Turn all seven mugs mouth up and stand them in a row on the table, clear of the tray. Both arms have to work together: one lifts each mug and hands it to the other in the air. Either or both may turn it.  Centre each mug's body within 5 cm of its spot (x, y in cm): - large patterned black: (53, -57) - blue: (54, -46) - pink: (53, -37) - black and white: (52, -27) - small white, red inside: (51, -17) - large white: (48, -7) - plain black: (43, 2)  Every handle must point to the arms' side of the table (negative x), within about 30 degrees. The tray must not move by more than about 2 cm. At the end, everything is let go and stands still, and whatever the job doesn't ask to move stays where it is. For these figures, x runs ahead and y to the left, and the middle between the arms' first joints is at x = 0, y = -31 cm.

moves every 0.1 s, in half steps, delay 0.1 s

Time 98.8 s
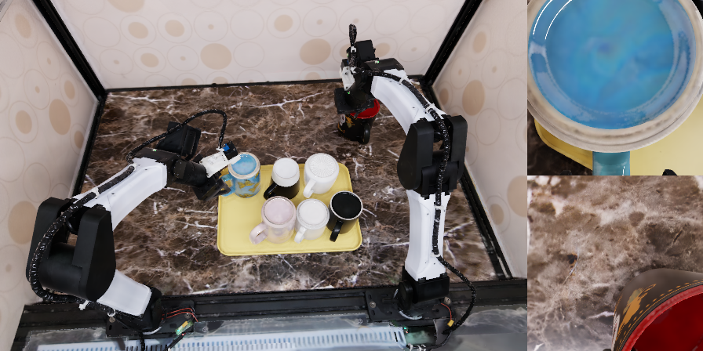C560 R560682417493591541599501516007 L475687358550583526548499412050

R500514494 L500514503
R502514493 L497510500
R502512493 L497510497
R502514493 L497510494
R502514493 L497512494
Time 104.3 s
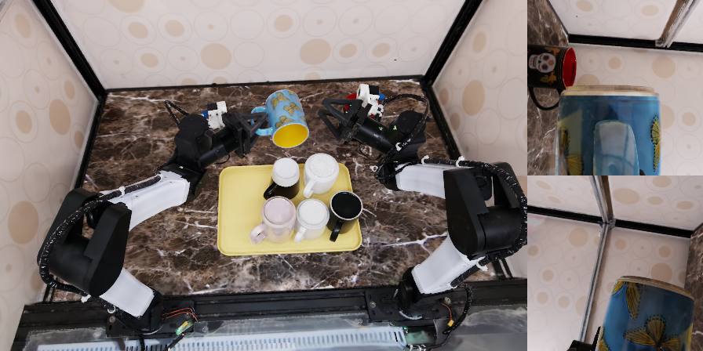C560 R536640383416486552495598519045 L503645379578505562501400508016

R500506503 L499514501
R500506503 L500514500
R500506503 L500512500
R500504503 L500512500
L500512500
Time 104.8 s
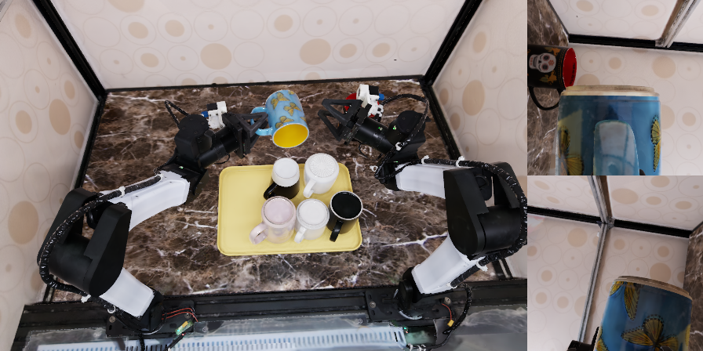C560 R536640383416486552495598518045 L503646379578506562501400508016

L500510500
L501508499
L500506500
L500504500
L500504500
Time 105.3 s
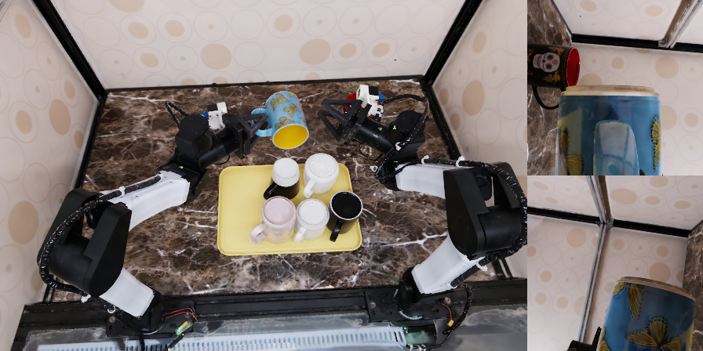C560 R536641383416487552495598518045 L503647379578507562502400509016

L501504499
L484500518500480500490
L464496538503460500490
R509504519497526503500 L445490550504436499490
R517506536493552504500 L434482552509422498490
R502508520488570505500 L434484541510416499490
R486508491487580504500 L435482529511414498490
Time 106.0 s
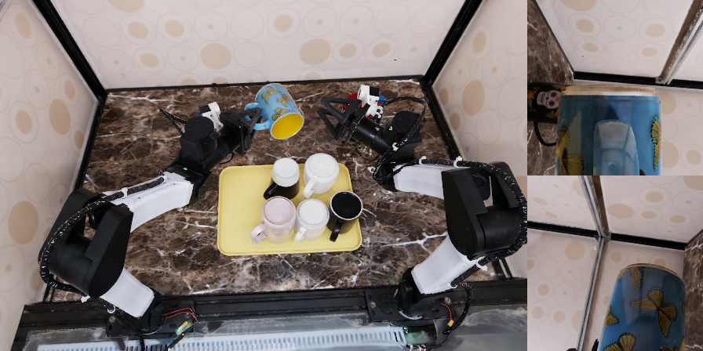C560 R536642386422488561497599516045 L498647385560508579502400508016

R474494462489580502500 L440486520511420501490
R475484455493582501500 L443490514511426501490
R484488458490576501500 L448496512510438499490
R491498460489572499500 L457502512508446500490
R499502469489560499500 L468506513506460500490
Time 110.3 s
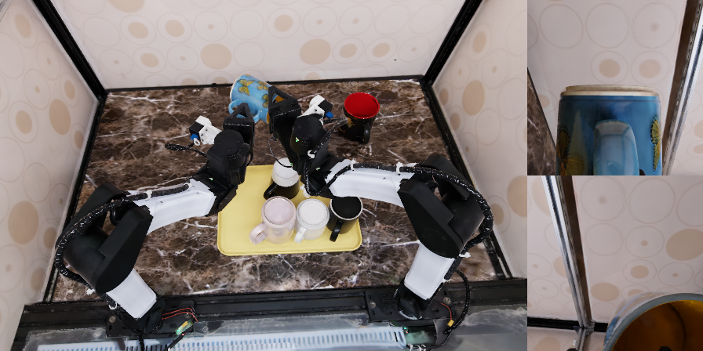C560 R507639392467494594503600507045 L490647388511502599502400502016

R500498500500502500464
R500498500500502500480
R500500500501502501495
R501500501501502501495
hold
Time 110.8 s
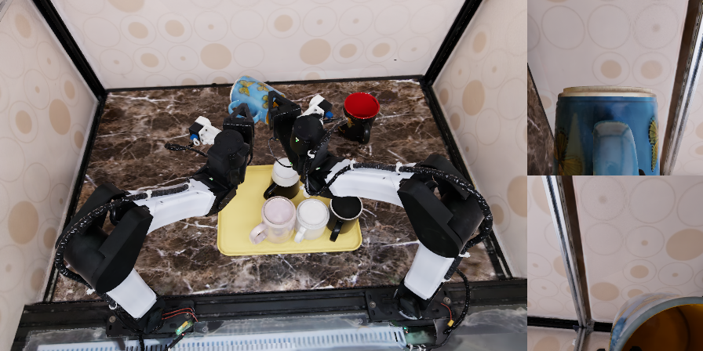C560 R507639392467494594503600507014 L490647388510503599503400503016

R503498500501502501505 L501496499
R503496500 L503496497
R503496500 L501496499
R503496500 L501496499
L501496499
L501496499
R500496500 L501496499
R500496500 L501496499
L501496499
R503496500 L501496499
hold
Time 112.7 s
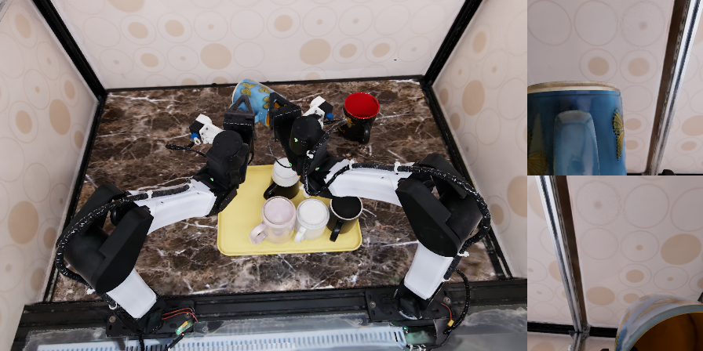C560 R508641393470495595504600506010 L491644388512498599499400498049

R487434506517486507491 L480590483470492527500
R479454524510480493491 L476592465470492530500
R486464556503476470491 L479602417468500542500
R499476579497472446491 L478610377466506555500
R510482577492468429491 L478610356467520573500
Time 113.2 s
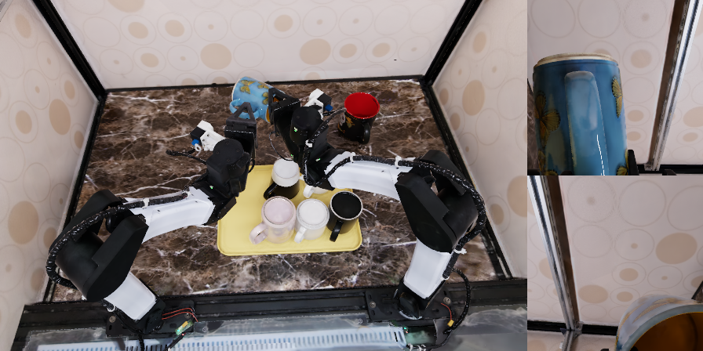C560 R507642399466501594512599503010 L492645380515499599502400499049

R512484562490464417491 L478618356466530590500
R508492539488458412491 L477628376468538605500
R509500527485454409491 L483642392469546615500
R509510516483450410491 L489654405471550620500
R516516512482450411491 L492664410471554623500
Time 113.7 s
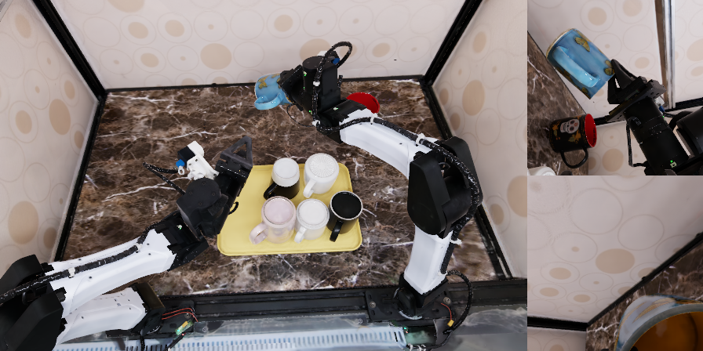C560 R515645415462534586558581494010 L492641355536503593529405492049

R525520507482452414491 L492666413472556625500
R532520506484454417491 L489666413472558625500
R533518500487456423491 L485662414474558623500
R534520496488456427491 L482646417477558618500
R534520496491458433491 L474632418480560615500
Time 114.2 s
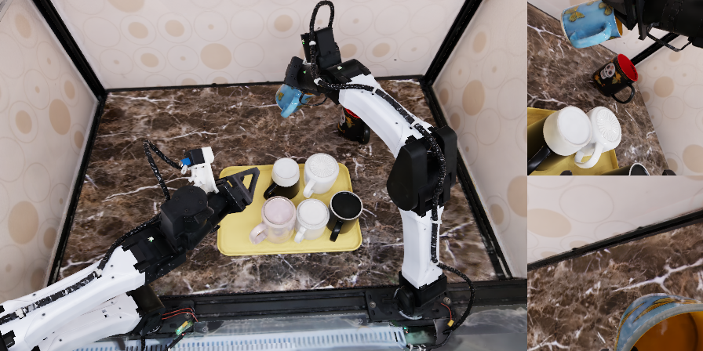C560 R520652421469563571590543501010 L494647341558524578565429473049

R537520496492462437491 L469628418481560614500
R540520502498468448491 L460626417481560614500
R539520508502472455491 L455624417482560611500
R538524506505478466491 L452620420482560608500
R536526508505482476491 L450618421480558607500
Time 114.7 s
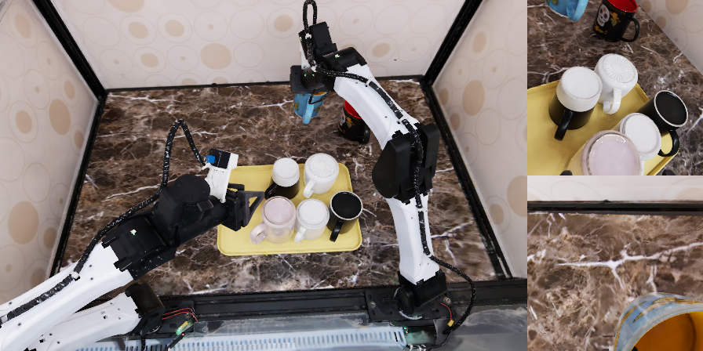C560 R526662422480577561598513516010 L496648331565547559576465445049

R532530503505486485491 L448612428481552598500
R530530500506490492491 L445604431480546591500
R521510500509492498491 L444598440480538580500
R512486505515492502491 L446590446479532573500
R505474506514492504491 L446584455481522563500
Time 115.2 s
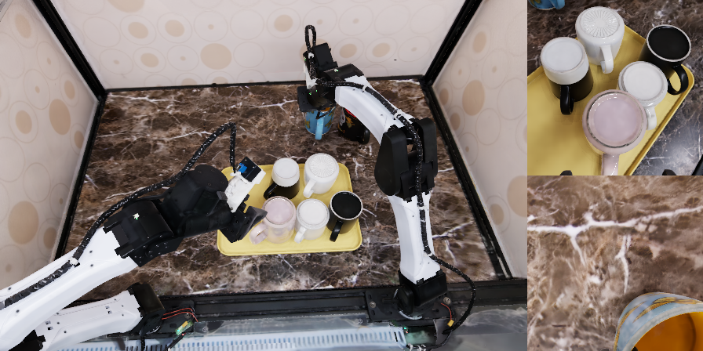C560 R534680421487583554598504519009 L498650324561566544564492424049

R503486500508492503491 L447580459480516556500
R503500494500492500491 L444578465479508549500
R503514489493492498491 L442578472479504546500
R503514489493492498491 L442578472478500541500
R503514489493492498491 L443578473480500540500
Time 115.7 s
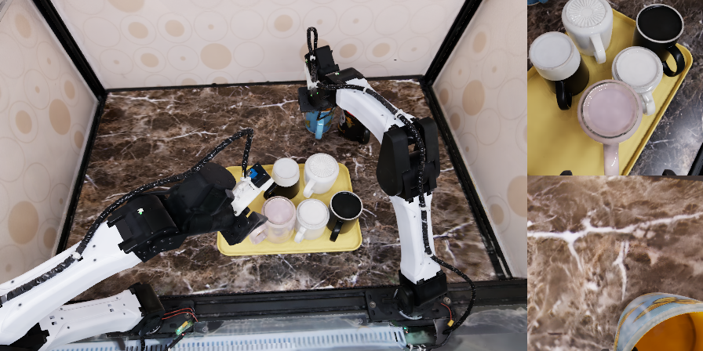C560 R534680422486582556598504519009 L499651322558571540557499418049

R503512489493492498491 L443576473480498540500
R503512489493492498491 L443576473478498539500
R503512489493492498491 L446574473478498539500
R503512489493494498491 L447566475480498534500
R503512489494496500491 L453554475483498529500
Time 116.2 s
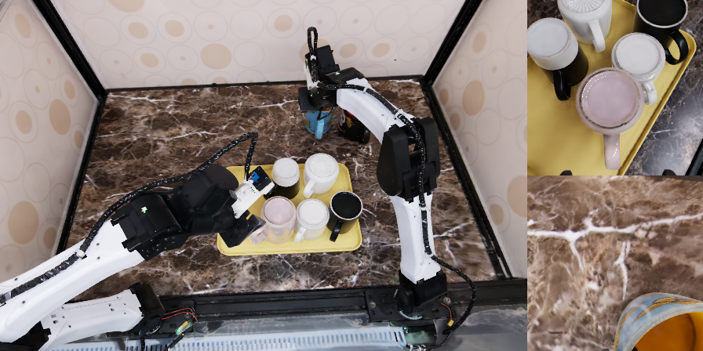C560 R534680422485582556598504521009 L498654321555575537557499418049

R505512490494498500491 L459542478486498523500
R505512490 L467534481488498519500
R505512490 L474528483491500514500
R505512490 L481522488492500510500
R505512490 L488514492495500507500
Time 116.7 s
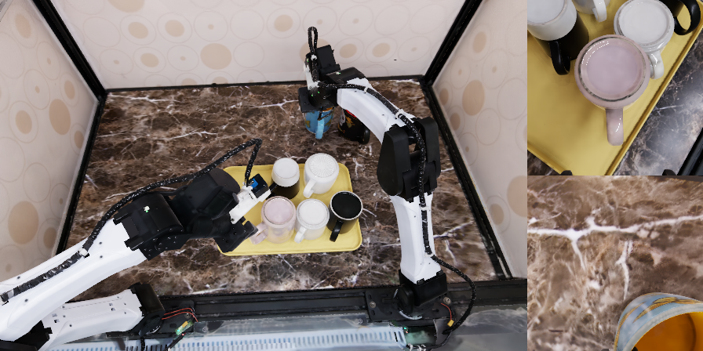C560 R534680422484582555597504522009 L493659319547582533557501418049

R505512490 L494502497
R505512490
R505512490 L501496501
R506512492 L503494503
R505512490 L503494503
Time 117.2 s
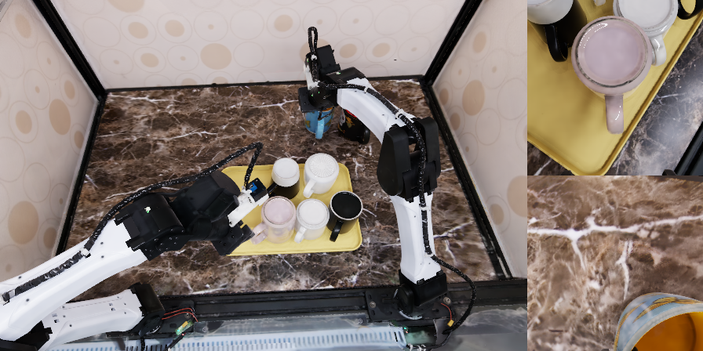C560 R534680422484582555597504522009 L492661318545584531557501418049

R505512490 L503494503
R505512490 L503494503
R505512490 L503494503
R505512490 L504494502
R506512492 L504494502
R505512490 L504494502
R505512490 L504494502
R505512490 L504494502
R505512490 L519498515505494490500
R505512490 L533502527509490483500
R505512490 L540544529509488486500
R505512490 L538590525503488492500
R505512490 L532622517497492500500
R505512490 L529622517496494501500
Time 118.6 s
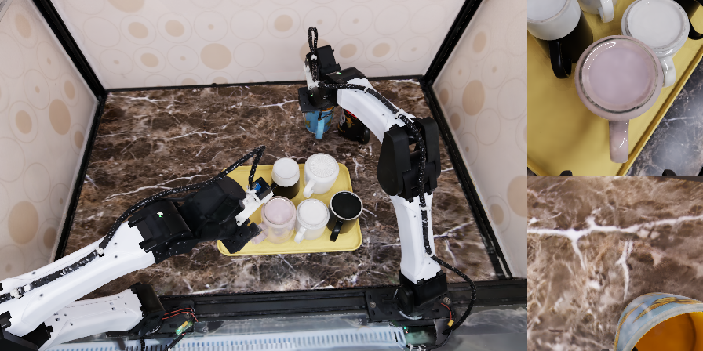C560 R534680422484582555597504522009 L496668322547580537560501420049

R505512490 L525600515497496500500
R505512490 L519584512499496499500
R505512490 L512562508499496499500
R505512490 L506548503499496501500
R505512490 L503532500
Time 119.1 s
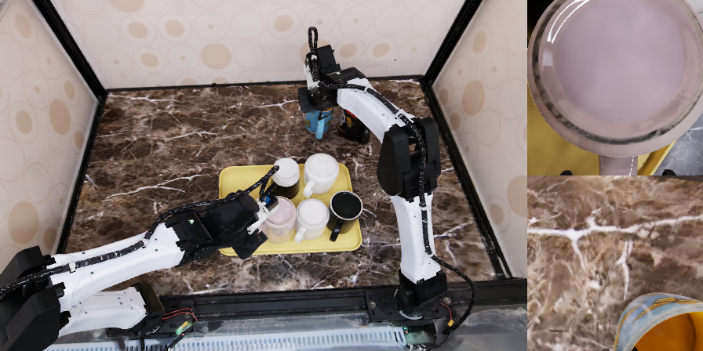C560 R534680422484582555597504522009 L499685324544583535561501421049

R505512490 L500524497
R505512490 L496522493
R505512490 L493522490
R505512490 L491524490496500504500
R505512490 L491524490496500504500
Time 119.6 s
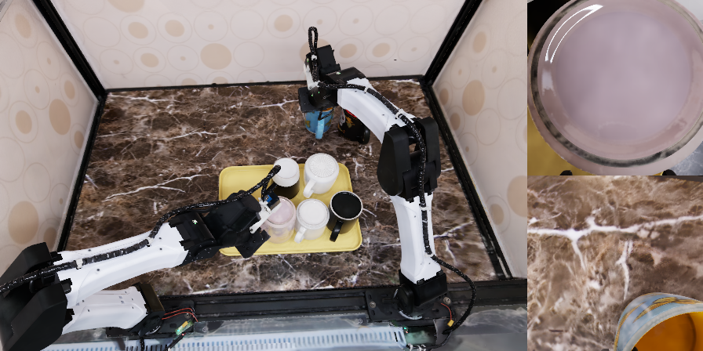C560 R534680422484582555597504522009 L500686325545582537562502422049

R506512492 L492522491496500504500
R505512490 L497512494
R505512490 L500504497
R505512490
R505512490
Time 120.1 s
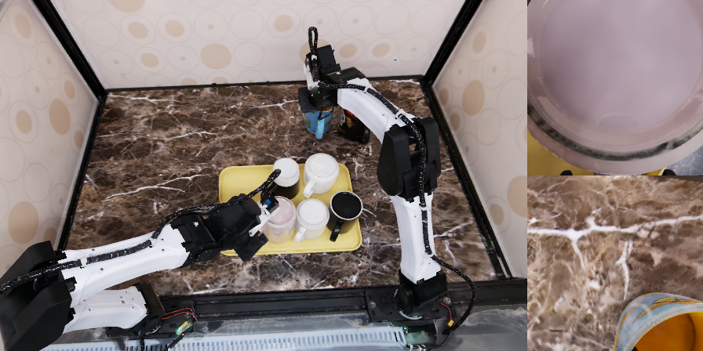C560 R534680422484582555597504522009 L499689324543583535562501422049

R505512490
R494476503506498503537 L499500499499500499460
R484442515515498508537 L500500500499500499460
R485444511514498506528 L500500500499500499469
R484448506511498506500 L501500499499500499483
R488440495507498505500 L501498499500500500483
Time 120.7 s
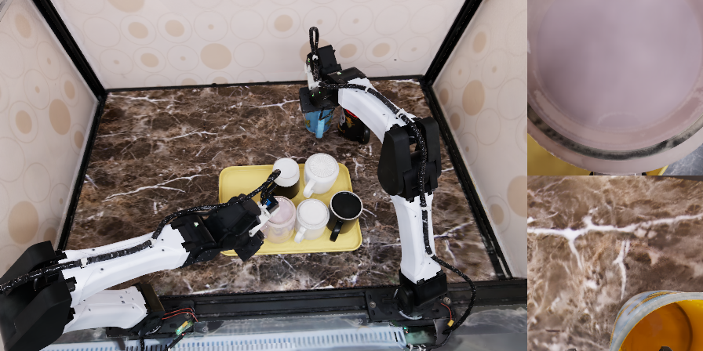C560 R534681422484582555597504522045 L499689324543583536562501422017

R492432483503498503500 L501500499500500500483
R487388477505496509500 L500470497497498497490
R479344473509496516500 L503442494496498496490
R470290473519494536500 L500384494490490482490
R466254469527494554500 L504332496486482467490
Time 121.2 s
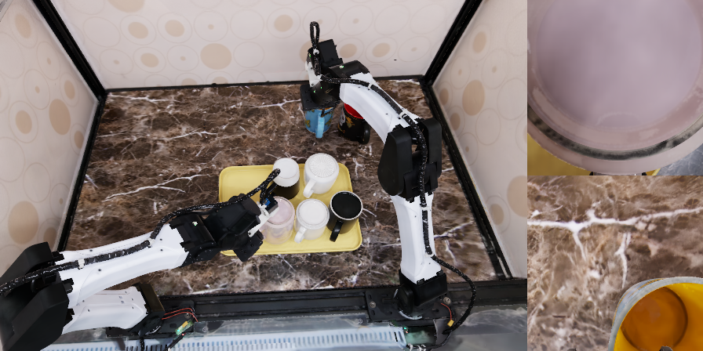C560 R534674420483583553597506523045 L497688322541585533563500422017

R473274449522496572500 L508298517485468441490
R479304438516496583500 L508286539485456424490
R481354428508494590500 L506316554479450420490
R474386426505492592500 L511342560474450418490
R468402429508490595500 L525362566472454415490
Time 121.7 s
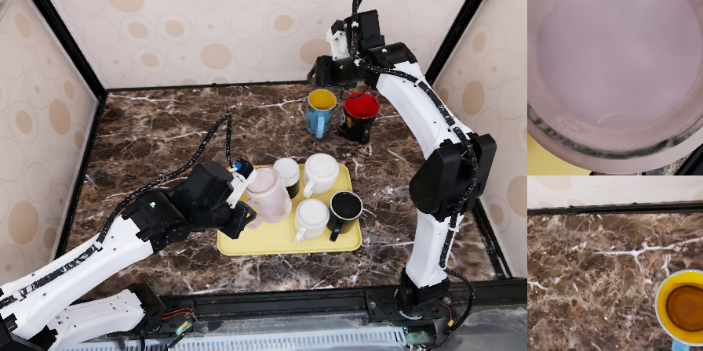C560 R535645410454568558589540523045 L494662327555576534577469444017

R465396429511490598500 L533360575475456410490
R468388426515488600500 L544352590481456404490
R474378424518488600500 L550348603487456402490
R480382418519486596500 L554350610489458402490
R485390414518486592500 L552352612489460402490
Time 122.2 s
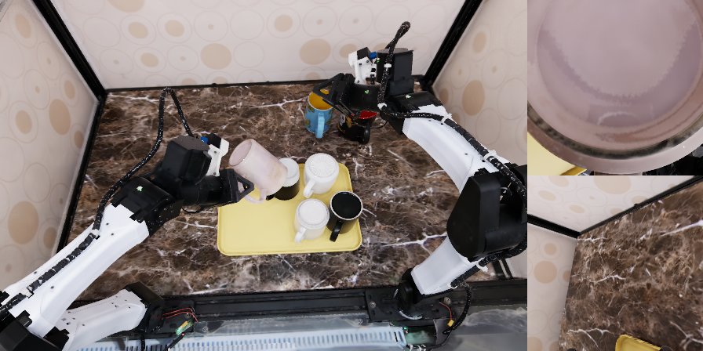C560 R536643395428540556557581516045 L494654340568562539570429490017

R489402416516486583500 L548364613489462405490
R491410419515486576500 L543372610491464406490
R494418427515488564500 L537384601494468416490
R495424435514488557500 L534392591497472422490
R497432446515490546500 L530396575505478434490
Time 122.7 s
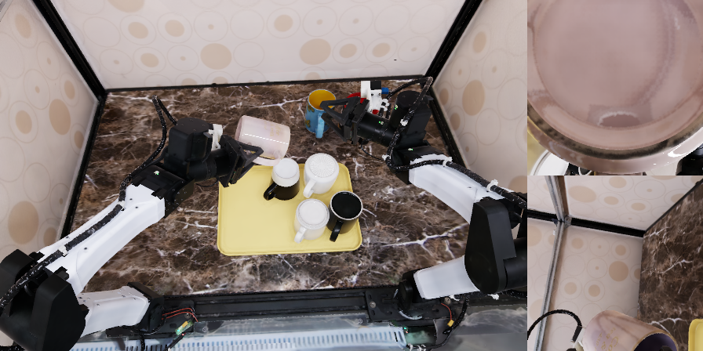C560 R536641381417509555518598512045 L500650358575543550532410528017

R498438453512490537500 L526398565511482441490
R498444464514492528500 L519398551519488456490
R496452469513494520500 L512400543526490463490
R495452477513496515500 L508400533531494472490
R494456481512496511500 L506400527534496478490
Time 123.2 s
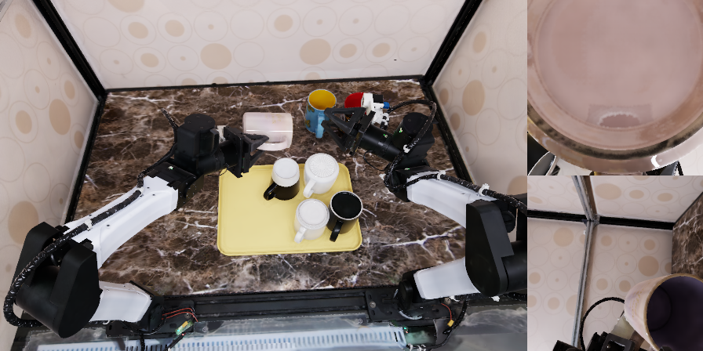C560 R537641375416496554501600510045 L503651366577534554509410543017

R495454486514496506500 L505404523535498482490
R495456486514496506500 L503408521535498485490
R495458486514496506500 L502408520535498485490
R494458487514496506500 L502408520536498486490
R494464487512496505500 L503412519536498486490
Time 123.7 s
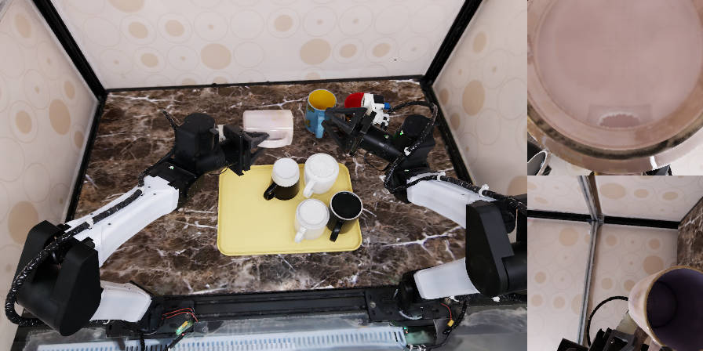C560 R537639375416493554499599511045 L503650367577532555506410543017

R496476493508498503500 L503416516532498487490
R497488497 L504426513529500490490
R497496500 L502436509525500491490
L503448506519500494490
L501466501512500495490
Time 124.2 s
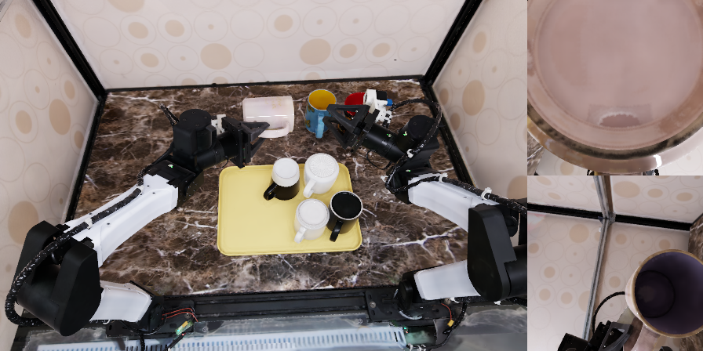C560 R537635374416489553497599515045 L504642369578523559502406534017

L499482499506500497490
L499492496
hold
L500504497
L501508499
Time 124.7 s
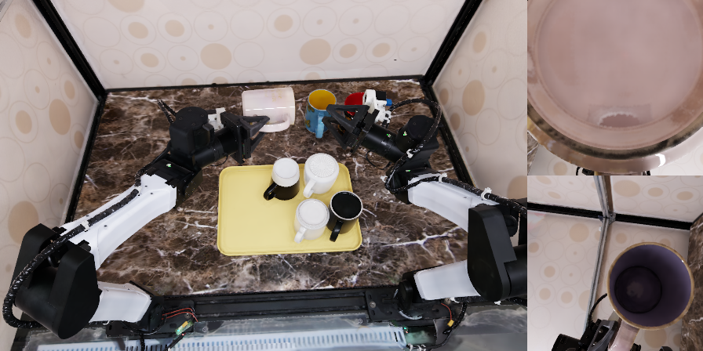C560 R537635373416489552497599515045 L504638369578518560500404529017

L501508499
L501508499
L501508499
L501506499
L501508499
L500508500
L500506500
L500506500
R491500511500504497500 L500506500
R485500522500508497500 L500506500
R456498535500506497500 L500506500
R434504543500506497500 L500506500
R422510551497504497500 L500506500
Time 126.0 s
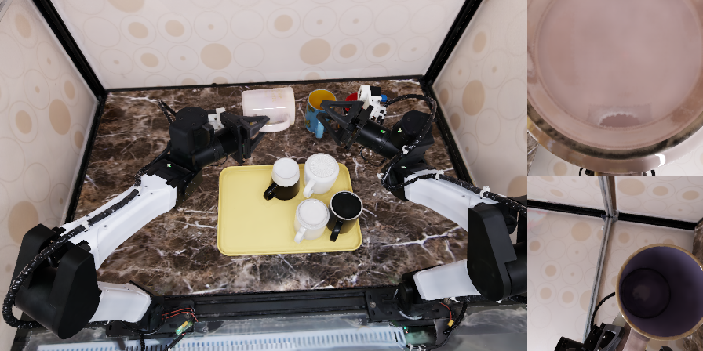C560 R532632375415488552496598517045 L504638369578518560500404529017

R425514551497506497500 L500506500
R442508549497508497500 L500504500
R454506544500506497500 L500504500
R470508535500506497500
R480512529500506497500
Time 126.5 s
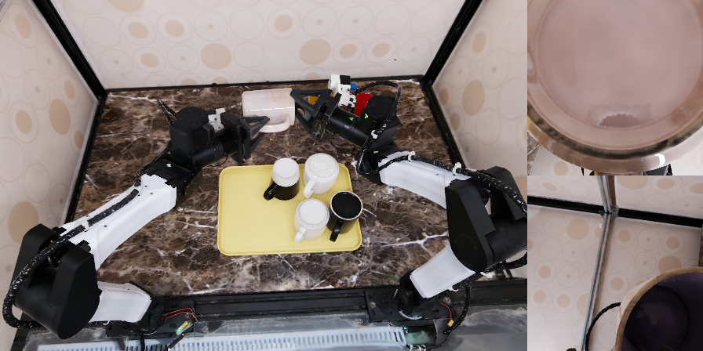C560 R517631382414488550496598517045 L504639369578519560500404529017

R491516519497506497500
R496516514497504497500
R501514513
R501516513
R499514511
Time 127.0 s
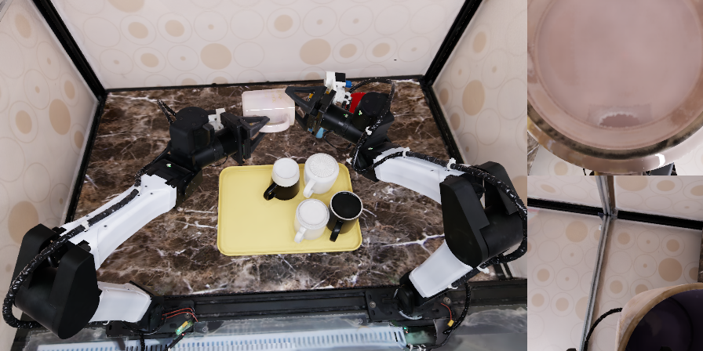C560 R515631383414489550497599516045 L504639369578519560500404529017

R499514511
R501514510
R501508507
R503502503
hold
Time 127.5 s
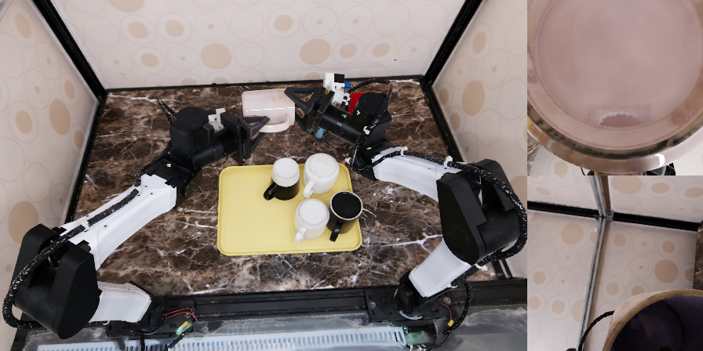C560 R515633385415490551498599516045 L504639369578519560500404529017

R501498501503502500464
R501498501500502500464
R501498501500500500479
R499502499
hold
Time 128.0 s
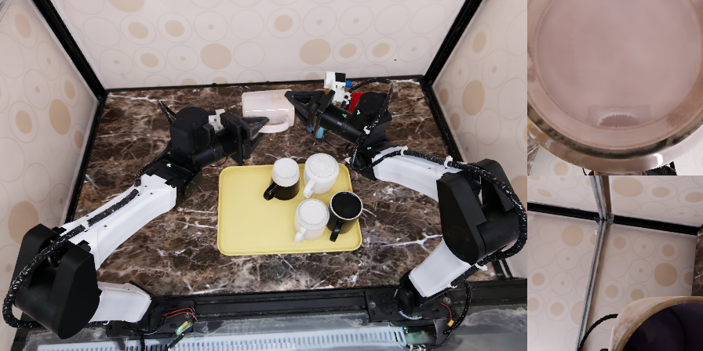C560 R515633385416490553498599517010 L503639369578520560500405531017

R500502497
hold
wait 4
R500502497
R497502497
R497502497
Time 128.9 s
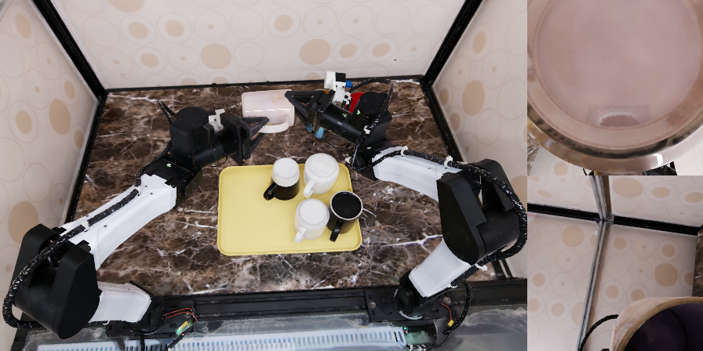C560 R515633385416490553498599516009 L503639369578520560500405531017

hold
hold
R502470493510500505490 L499530499490500504533
R505440490519502509490 L497562494478500509533
R502440487521498511493 L498568491477502510526
R502428485526498511493 L499584487467504514500
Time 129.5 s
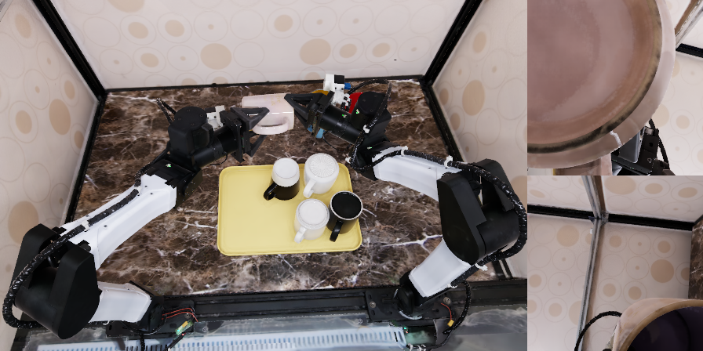C560 R515634385415492552499599513007 L504637370578516560499403526048

R514458501524498500493 L485590468465506515500
R528486516520500490493 L470594449462510518500
R534506537523500469493 L433590423470512527500
R538516560527504449493 L400576404479512533500
R522514563533502432493 L404574403493518546500
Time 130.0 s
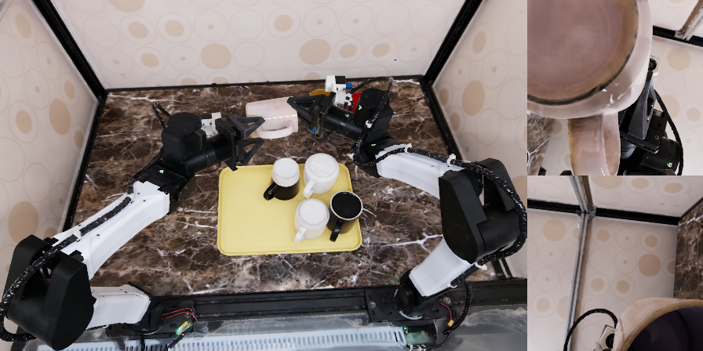C560 R518639387413501550508599512007 L499639364580519557505403525049

R503510554538496423493 L427594404498526561500
R487504542538490417493 L464632422496536576500
R478506536537488413493 L482656433497538586500
R473512533536486411493 L493652444500542589500
R472518528533486411493 L500634449507544591500
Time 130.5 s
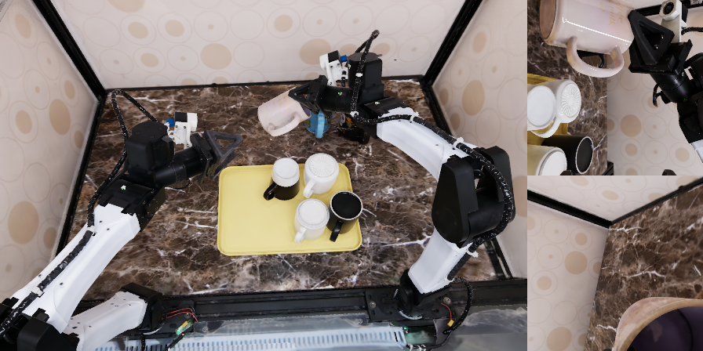C560 R517645398420536548552582524007 L488640354579530554538407496049

R479522527531486415493 L503626459508546592500
R486522529531488418493 L503630459509544594500
R490520531529488422493 L499632463508544595500
R491514535531488427493 L495632464509542597500
R492510536532488434493 L495626467508542595500
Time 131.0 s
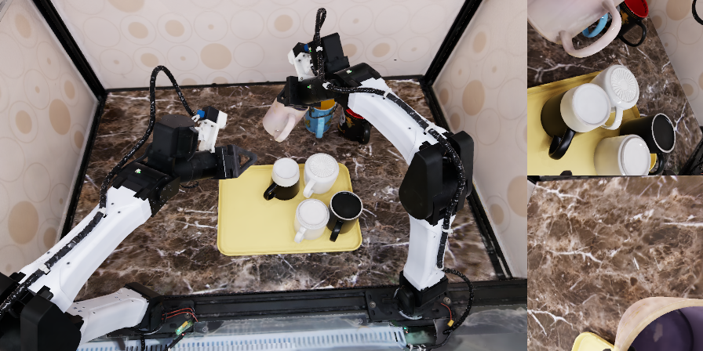C560 R511654402442568544581545537007 L494649353572552545569440459049

R494508535533490438493 L493622468508540595500
R492510536531492448493 L490614468504536588500
R488510543533492456493 L487608468501532585500
R493514546530494470493 L482598468496524573500
R499518550527496479493 L479590468491518565500
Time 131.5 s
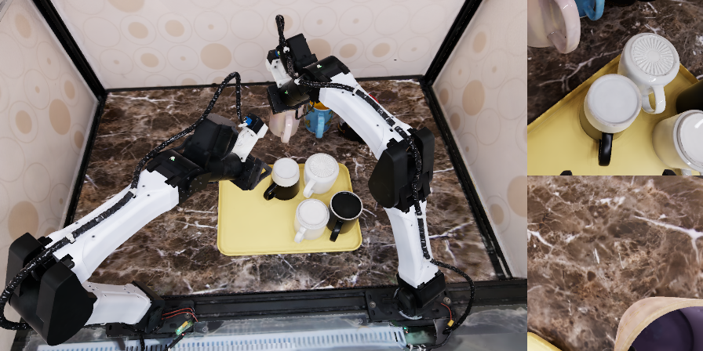C560 R507664405463581546587513548007 L502658354558569544571485431049

R507514550525498489493 L472582466486510553500
R509514551524500494493 L471574465481506544500
R507512550523502498493 L464570463476500536500
R505512547521502500493 L462568461472496531500
R508520544517502498493 L461568460470494530500
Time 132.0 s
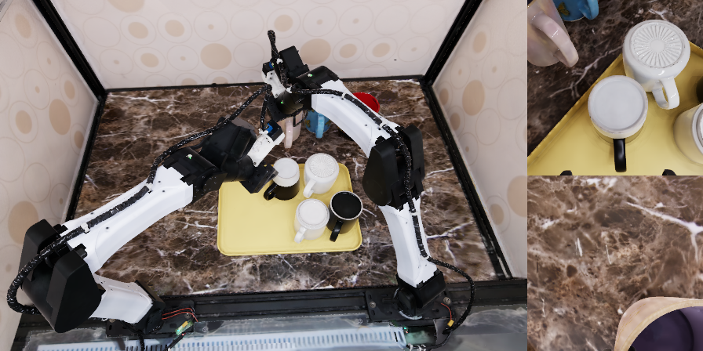C560 R508673407468583545586506551007 L505660354552572546565502424049

R509530537513502496493 L461568460469494528500
R507532532509502495493 L462568458467494527500
R504532529506502495493 L460568458467494527500
R503516527507502496493 L462566458468494524500
R504516526507502496493 L464556460471496521500
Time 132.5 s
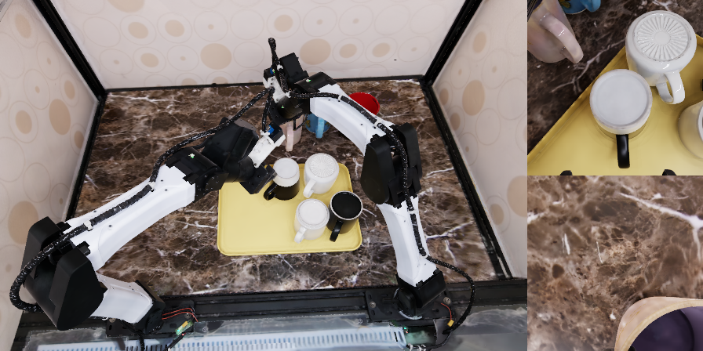C560 R509679408469584544586505550007 L504662354549575545565503424049

R506516522506502495493 L469544463475496517500
R507516520506502495493 L473534467481498515500
R507516520506502495493 L477526472484498512500
R507516520506502495493 L483520478487500509500
R505514517504502496493 L487514482491500508500
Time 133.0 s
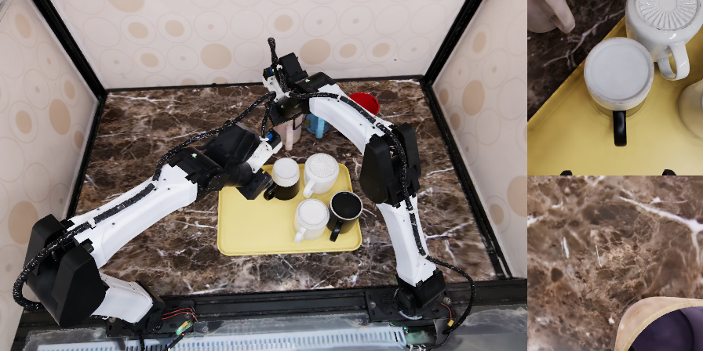C560 R508679409469583545586505551007 L501667351543581540566501425049

R506514513 L492508488496500504500
R507512505 L496504496
R507512499
R507512496
R507512496
